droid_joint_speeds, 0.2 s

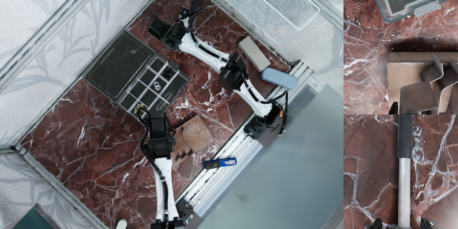R joints 8 147 139 -73 31 75, 533 -326 69, 20 -49 -85, -94 -35 -2, 37. L joints -40 105 90 -72 -1 -26, 269 80 122, 3 0 -100, -25 -97 -1, 3. Camera 265 17 1157, 5 -5 -100, -74 -67 0

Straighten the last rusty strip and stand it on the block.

[0.00, 0.02, 0.03, -0.03, 0.01, 0.01, 0.61, 0.00, 0.01, 0.02, -0.03, 0.00, 0.00, 1.00]
